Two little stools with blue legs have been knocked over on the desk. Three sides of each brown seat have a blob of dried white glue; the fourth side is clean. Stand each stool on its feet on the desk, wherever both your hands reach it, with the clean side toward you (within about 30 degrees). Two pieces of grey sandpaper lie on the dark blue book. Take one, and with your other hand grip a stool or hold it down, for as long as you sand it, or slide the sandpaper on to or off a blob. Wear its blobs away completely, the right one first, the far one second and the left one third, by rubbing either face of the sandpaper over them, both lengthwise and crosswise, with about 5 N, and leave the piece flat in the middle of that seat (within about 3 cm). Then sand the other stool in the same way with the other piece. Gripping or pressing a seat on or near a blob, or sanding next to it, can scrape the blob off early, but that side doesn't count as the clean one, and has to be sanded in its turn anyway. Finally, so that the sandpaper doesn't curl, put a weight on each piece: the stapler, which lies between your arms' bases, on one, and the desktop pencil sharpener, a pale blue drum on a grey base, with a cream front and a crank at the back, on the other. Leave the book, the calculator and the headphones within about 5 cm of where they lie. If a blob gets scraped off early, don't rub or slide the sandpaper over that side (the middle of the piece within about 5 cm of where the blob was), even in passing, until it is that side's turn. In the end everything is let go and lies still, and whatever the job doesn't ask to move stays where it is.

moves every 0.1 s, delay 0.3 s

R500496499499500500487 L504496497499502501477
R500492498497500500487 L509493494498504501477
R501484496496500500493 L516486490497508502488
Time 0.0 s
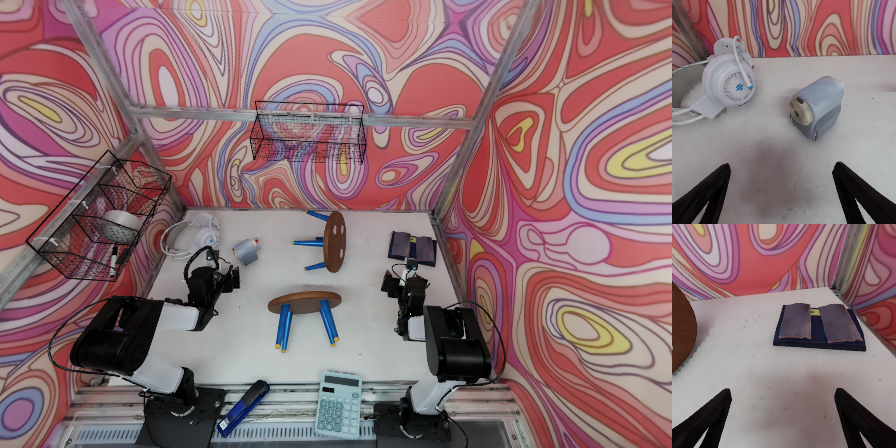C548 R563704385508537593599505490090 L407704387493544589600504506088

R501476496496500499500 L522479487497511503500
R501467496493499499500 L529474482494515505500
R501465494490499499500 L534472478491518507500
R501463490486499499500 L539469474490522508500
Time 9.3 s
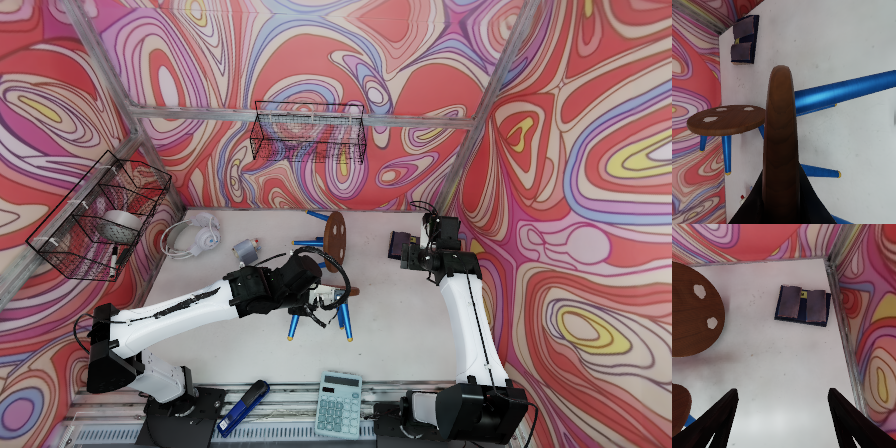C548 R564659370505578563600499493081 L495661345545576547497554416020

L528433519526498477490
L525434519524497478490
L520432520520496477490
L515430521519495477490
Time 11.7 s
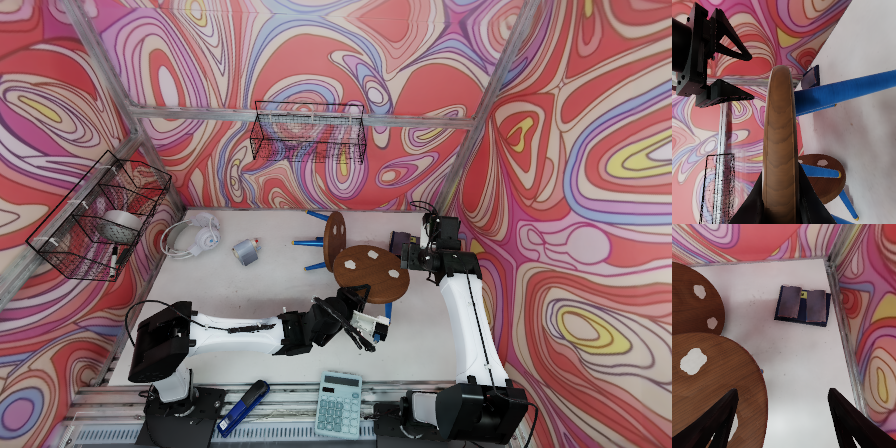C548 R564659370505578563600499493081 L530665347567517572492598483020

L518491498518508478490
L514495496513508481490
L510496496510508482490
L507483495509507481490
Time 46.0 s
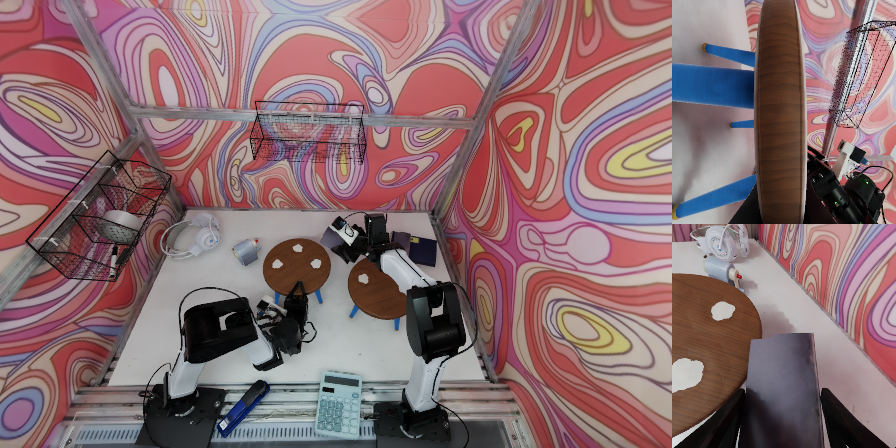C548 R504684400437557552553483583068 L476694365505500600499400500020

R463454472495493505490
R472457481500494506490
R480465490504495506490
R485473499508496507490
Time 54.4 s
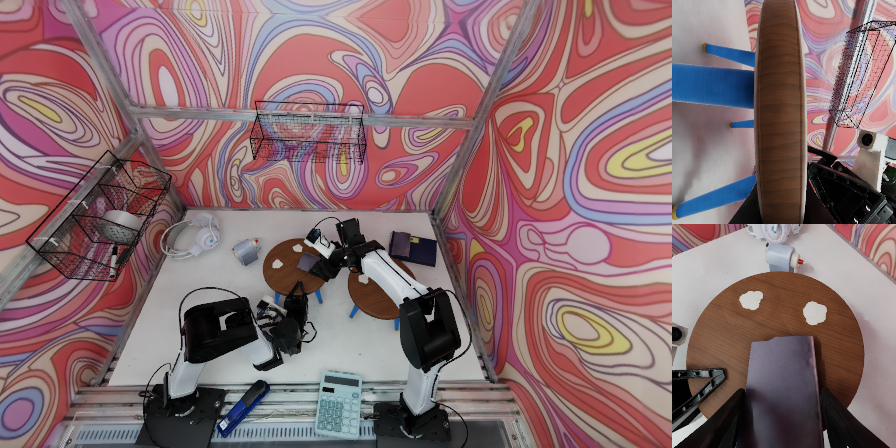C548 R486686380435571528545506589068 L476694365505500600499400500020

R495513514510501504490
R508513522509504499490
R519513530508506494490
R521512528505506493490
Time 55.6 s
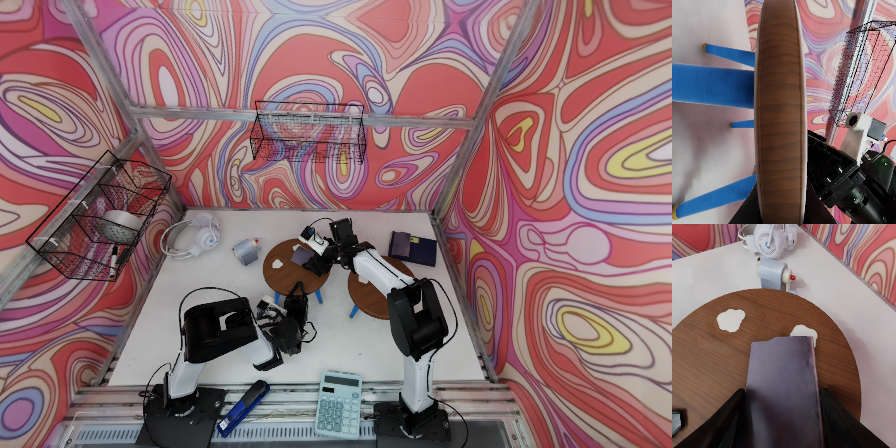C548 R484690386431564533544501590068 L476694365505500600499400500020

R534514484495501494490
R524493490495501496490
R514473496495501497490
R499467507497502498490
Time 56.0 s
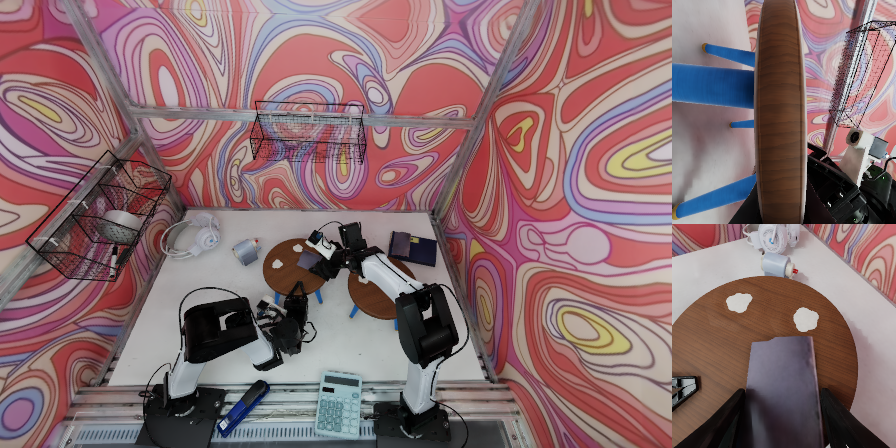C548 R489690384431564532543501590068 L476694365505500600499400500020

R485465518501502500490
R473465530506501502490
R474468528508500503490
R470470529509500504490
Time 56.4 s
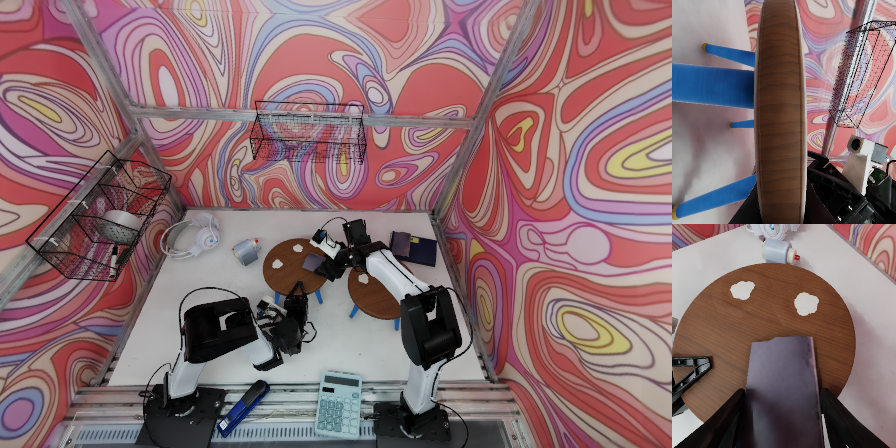C548 R492687383435571528545506589068 L476694365505500600499400500020

R468472531509500505490
R462472538510501505490
R467473532510500505490
R472481527510500505490
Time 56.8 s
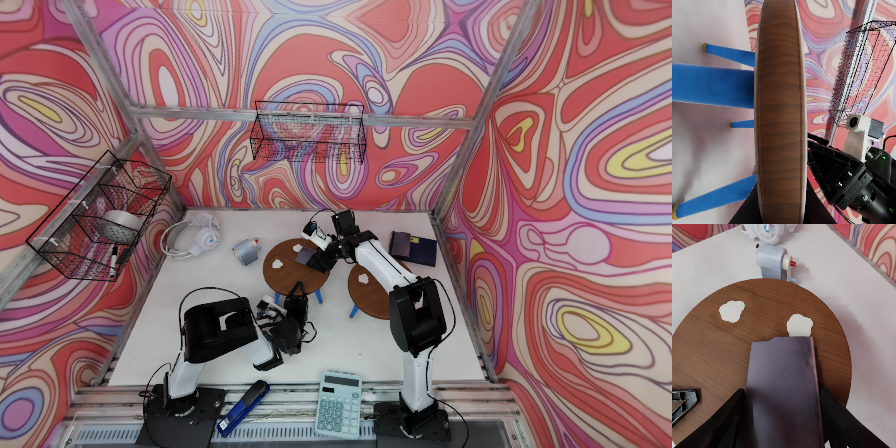C548 R484688389436572527545507589068 L476694365505500600499400500020

R478490523509501505490
R480495523508501505490
R482495520508501505490
R489499514506500503490
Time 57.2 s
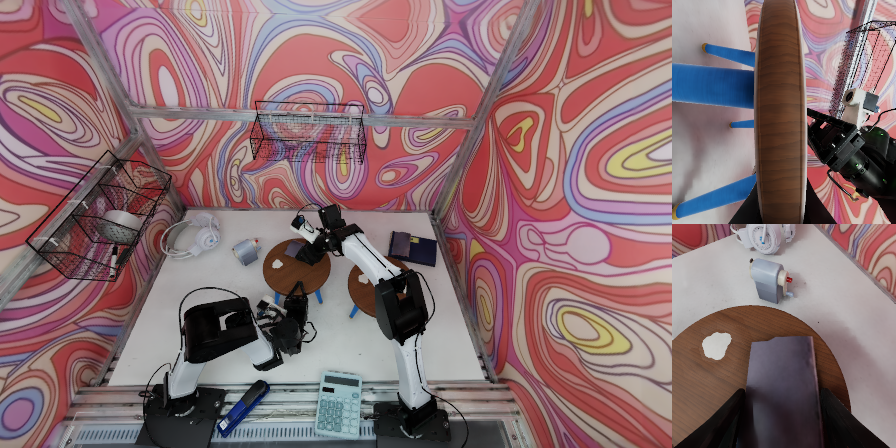C548 R476689396435571528545505589068 L476694365505500600499400500020

R494503508504500502490
R496507506503500502490
R497511505503500502490
R498513503
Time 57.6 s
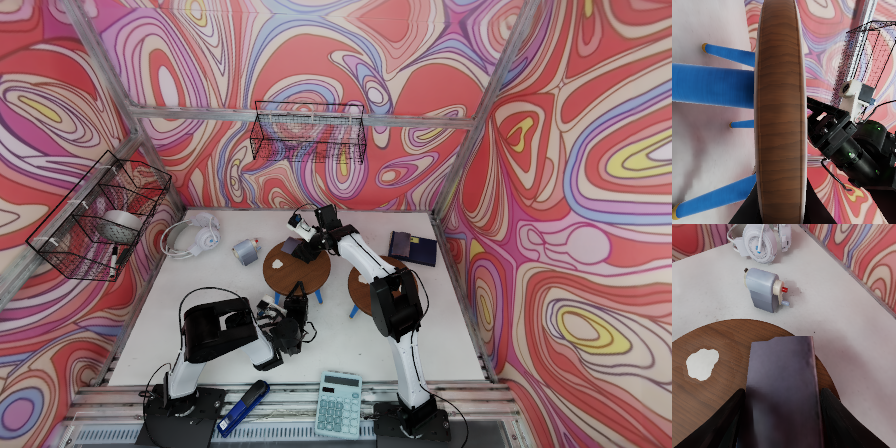C548 R472689399434568531545503589068 L476694365505500600499400500020

R500516500
R502517497
R503518497498500498490
R502518497497500497490
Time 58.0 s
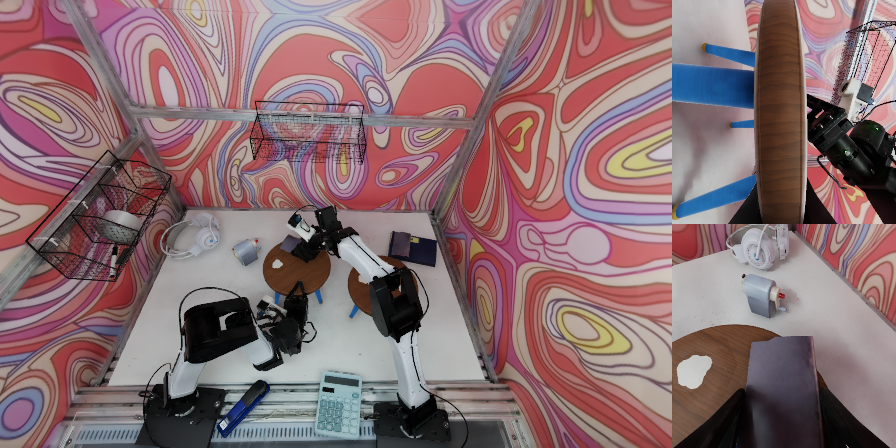C548 R471689401432565534545501589068 L476694365505500600499400500020

R503517497497500497490
R503517497497500497490
R503517497497499497490
R500500500500500500490
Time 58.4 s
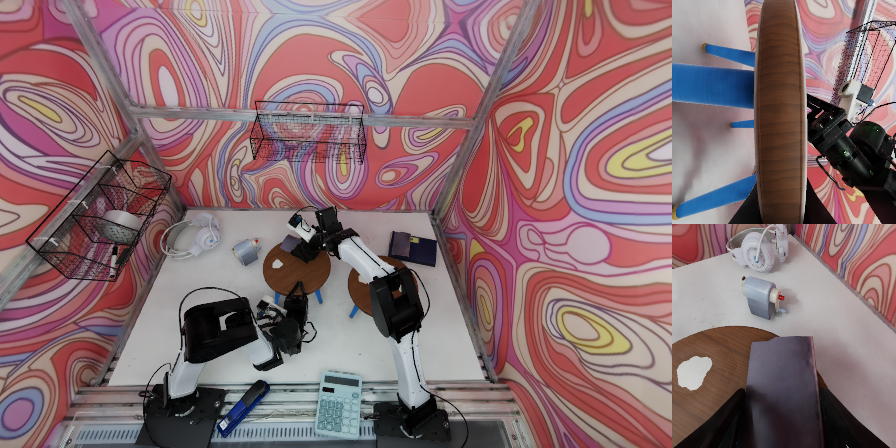C548 R471689401432564535546501589068 L476694365505500600499400500020

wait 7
R491500487495498500490
R483499475491495501490
R480499470489494501490
R480499467490494501490
R483501468491495501490
R498503488497499497490
R513504508503504493490
R517505514504505491490
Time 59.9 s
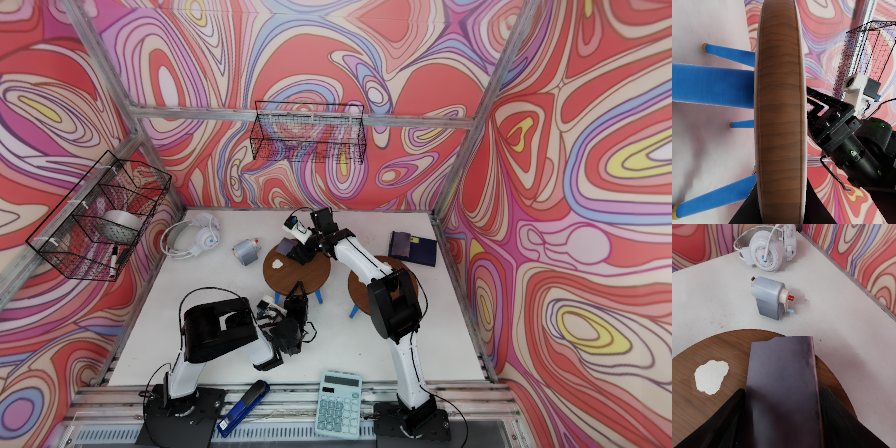C548 R467689396431566530543504590068 L476694365505500600499400500020

R523505524506506490490
R529505535507508489490
R529506537506507491490
R531507537506507492490
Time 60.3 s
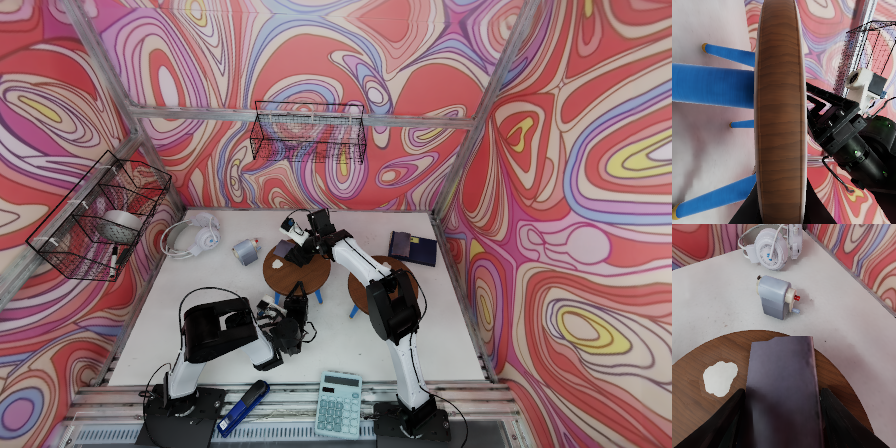C548 R467689396432567531543502590068 L476694365505500600499400500020

R518504516500503497490
R506501496495499503490
R501500490494498504490
R495500480493496505490
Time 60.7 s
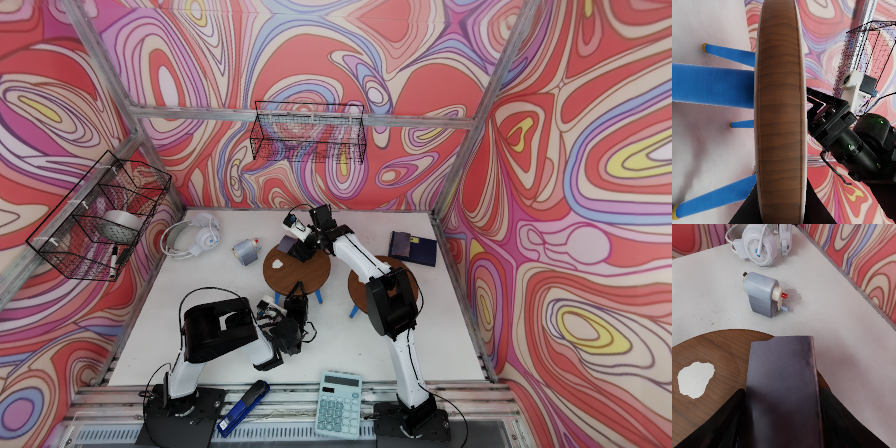C548 R470690401435568533545500590068 L476694365505500600499400500020

R489498469492495506490
R491498467492496505490
R489497466492496504490
R503503475493499499490
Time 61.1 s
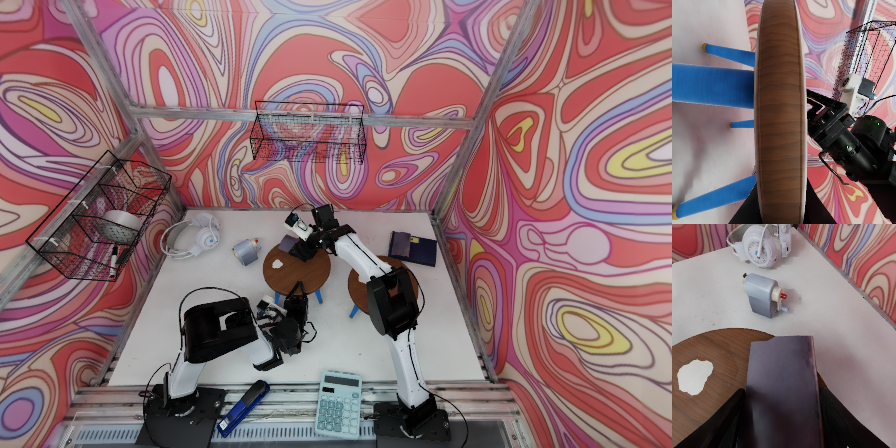C548 R470689400432566532544501590068 L476694365505500600499400500020

R520510485495502494490
R535514492496504490490
R536514496496504490490
R537513491495503491490
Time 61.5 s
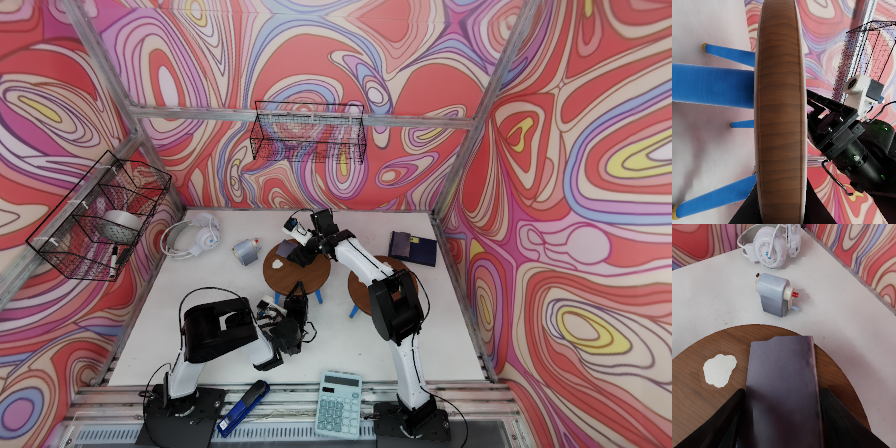C548 R469689395431566530543503590068 L476694365505500600499400500020

R540511488494503493490
R531488491496503496490
R520466498498503498490
R500461507500503500490
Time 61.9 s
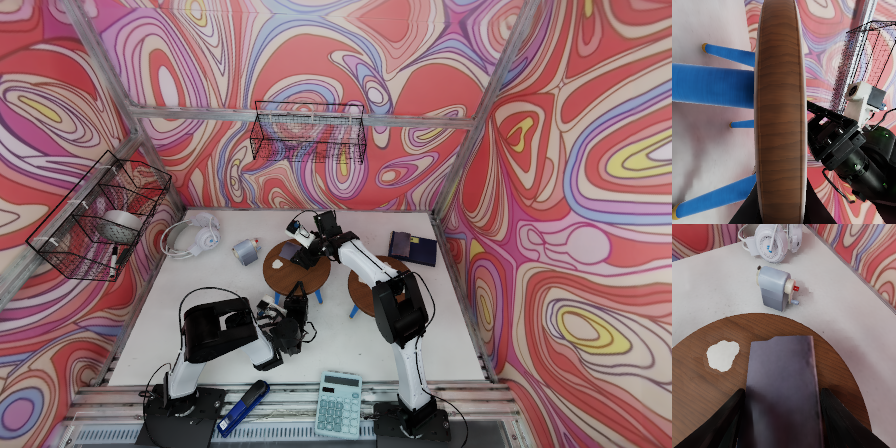C548 R475690392433568530542502591068 L476694365505500600499400500020

R484460516504502502490
R469460526508501506490
R472468523509501506490
R468479520508500506490
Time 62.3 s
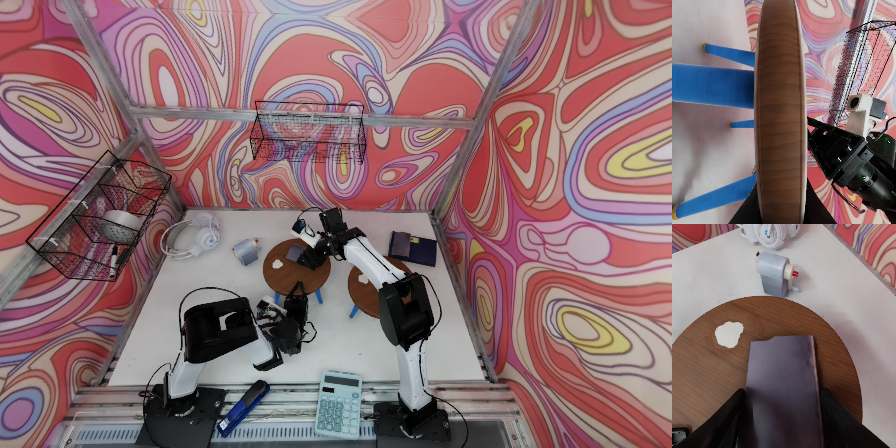C548 R477686392437573528545505589068 L476694365505500600499400500020

R465484522508500506490
R470481523510500506490
R482493517510500506490
R495505510510501504490
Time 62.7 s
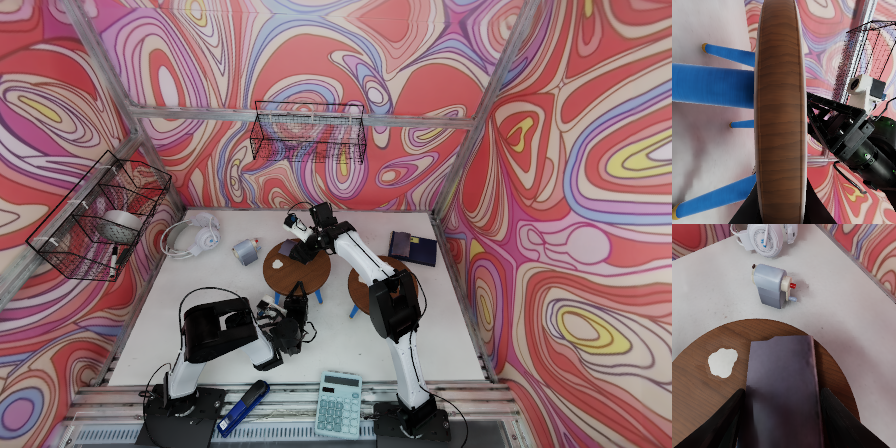C548 R469688396437573527545506589068 L476694365505500600499400500020

R499513508509500504490
R511513516507503498490
R521515527506506492490
R521513524504506491490
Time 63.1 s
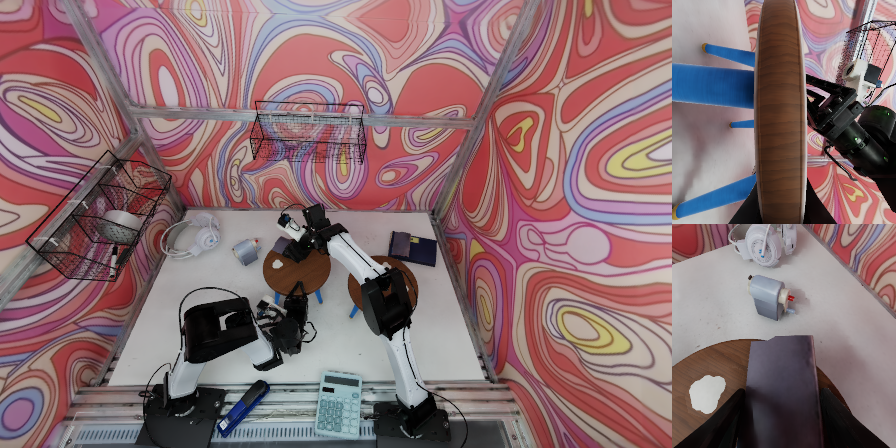C548 R465690399434567533545501589068 L476694365505500600499400500020

R520513524504505491490
R522513523503504492490
R525515508500501494490
R528517491496499495490
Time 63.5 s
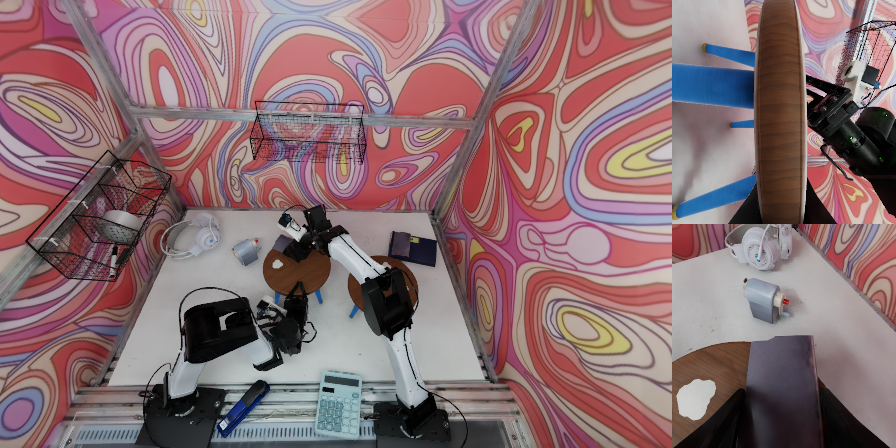C548 R465690401435568534545499589068 L476694365505500600499400500020

R529519479494498496490
R537518478494499494490
R540518480495500493490
R541517482494500493490
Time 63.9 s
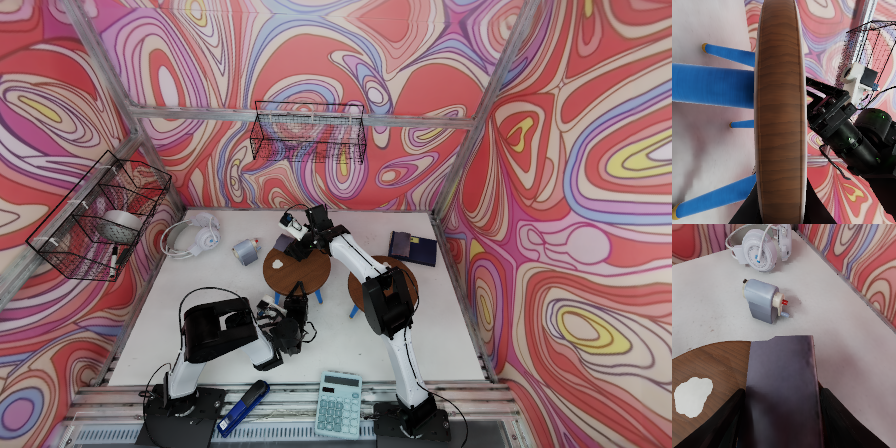C548 R468690400433567533545500590068 L476694365505500600499400500020

R542517483494501493490
R530497491495501497490
R518476498496502500490
R499472497498502501490
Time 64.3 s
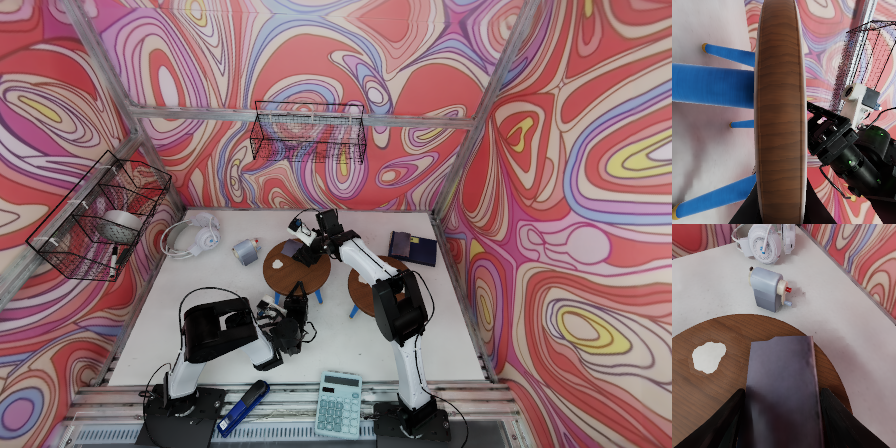C548 R476690396433567532543500590068 L476694365505500600499400500020

R483470494
R469467494504501503490
R468467496506500504490
R462469495508500505490
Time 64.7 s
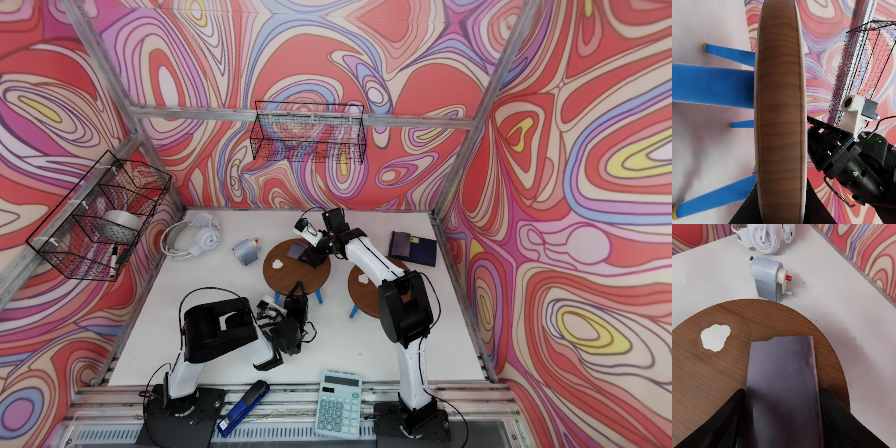C548 R478689394436571529546504589068 L476694365505500600499400500020

R461471498509501506490
R457472497509501506490
R461473500509501507490
R463481501509501507490
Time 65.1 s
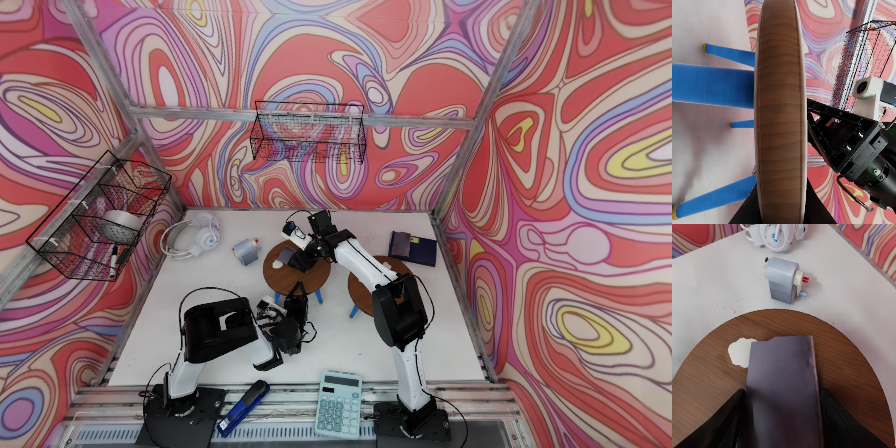C548 R469688387437573527545506589068 L476694365505500600499400500020

R468488503509502507490
R471493504508502507490
R474496503507501506490
R482500504506500506490
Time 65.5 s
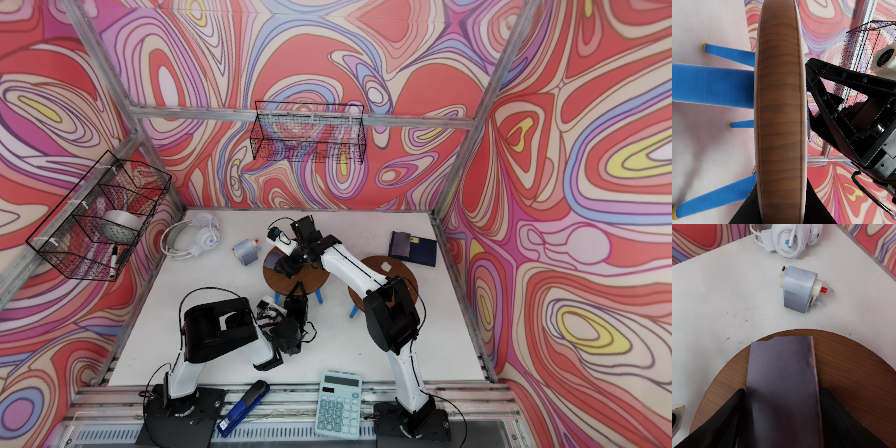C548 R458689383437572529545504589068 L476694365505500600499400500020

R490505506505500504490
R495508506503500503490
R498510504
R500512503
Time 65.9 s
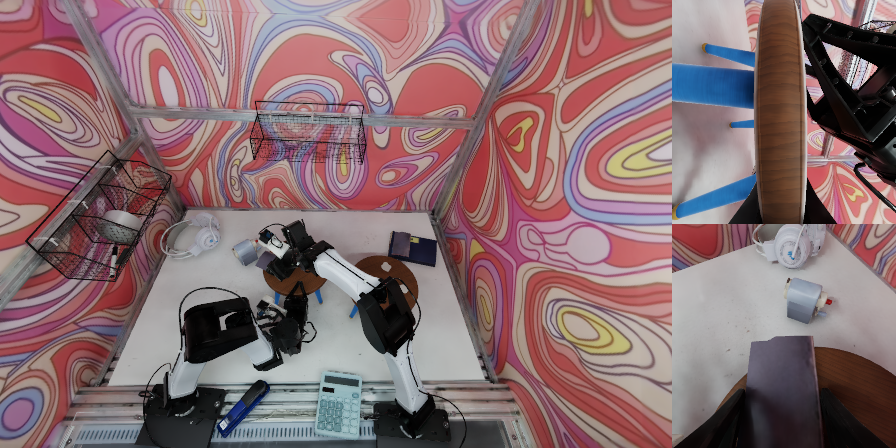C548 R453689383435568532545501589068 L476694365505500600499400500020

R501515502
R503518502
R504519502
R505519501
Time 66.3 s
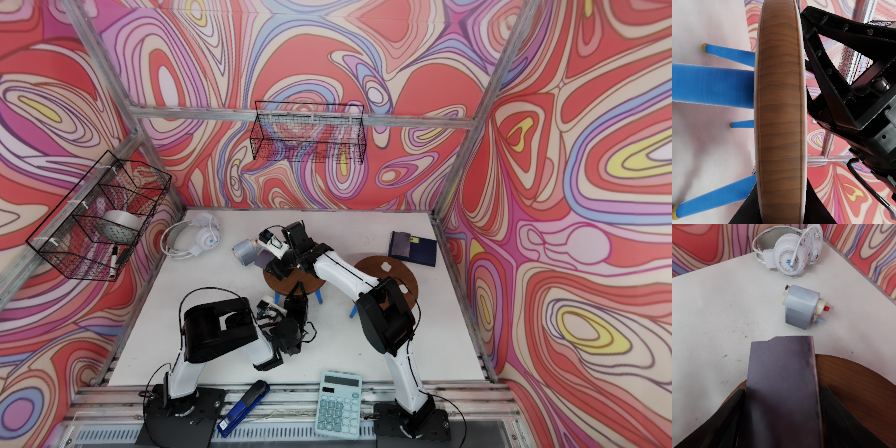C548 R452689384433566534545500589068 L476694365505500600499400500020

R505518501499501497490
R505517501499501497490
R505516501498501497490
R500500500500500500490
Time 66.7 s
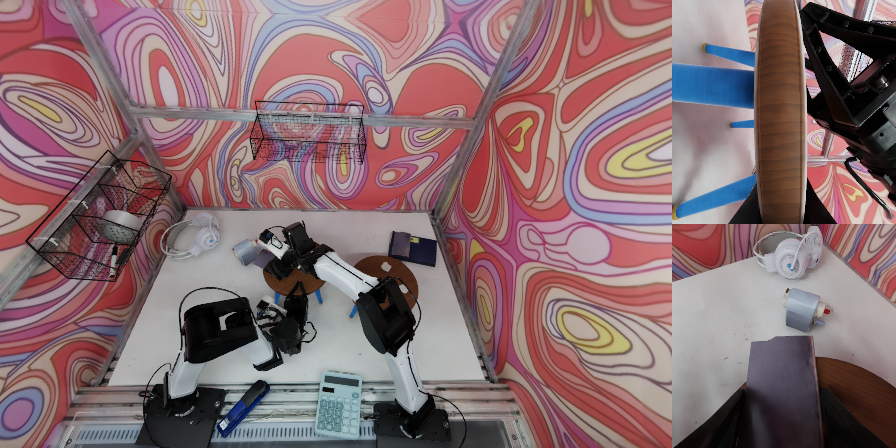C548 R452689384432565534545500589068 L476694365505500600499400500020

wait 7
R505507495494500497490
R510513489489500495490
R498507481489498498490
R485501475490496501490
R485500477492496502490
R494503491497498498490
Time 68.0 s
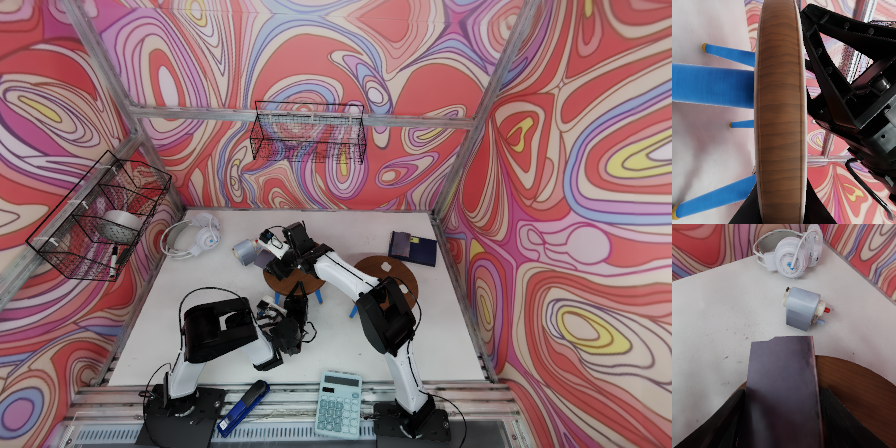C548 R452689384432566533545501589068 L476694365505500600499400500020

R506505508502502494490
R513506517504504493490
R519507529506505492490
R524506539507506492490
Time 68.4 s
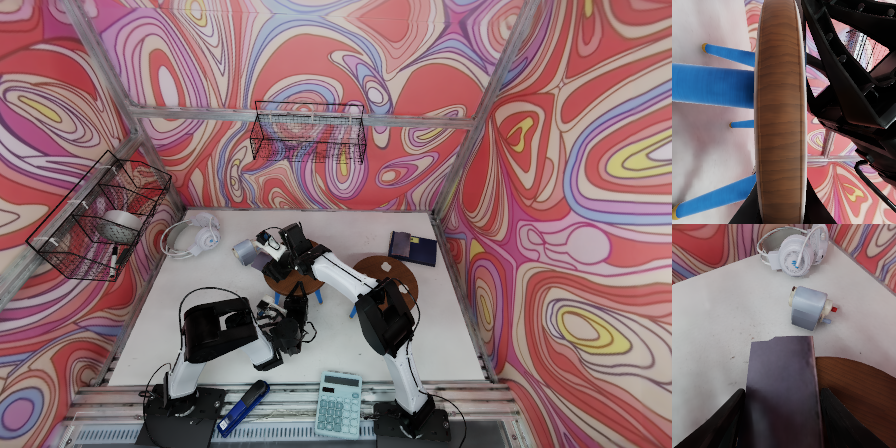C548 R451689382433567532545502589068 L476694365505500600499400500020

R524506538506506493490
R526507538505505494490
R528508536505504494490
R515507516500501498490
